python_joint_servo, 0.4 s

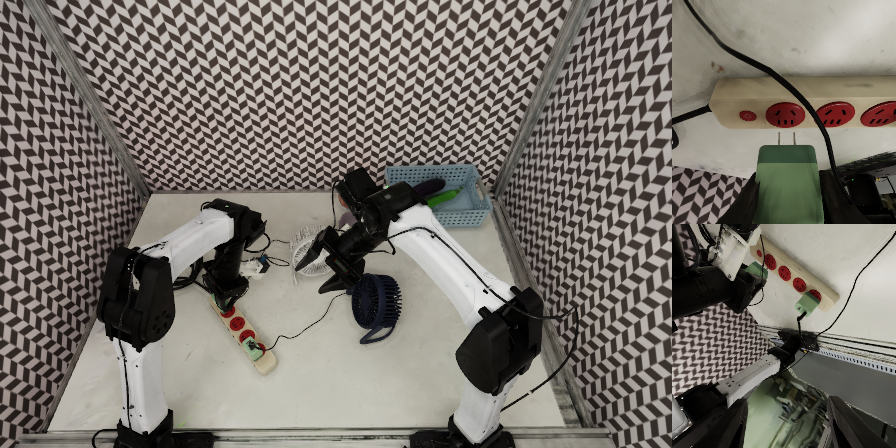R joints 32 101 103 -74 -45 60, 255 -4 268, -20 71 -67, -42 -68 -60, 60. L joints -21 118 95 -88 -11 26, 300 226 93, -27 30 -91, -76 -65 1, 40. Camera -115 -55 875, 64 1 -77, 0 -100 -1
right.servo_j([0.565, 1.768, 1.801, -1.288, -0.788, 1.039])
right.gripper.move(0.060)
left.servo_j([-0.373, 2.058, 1.661, -1.537, -0.191, 0.447])
left.gripper.move(0.040)

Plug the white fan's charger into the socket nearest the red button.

left.servo_j([-0.366, 2.050, 1.605, -1.488, -0.192, 0.451])
left.gripper.move(0.000)
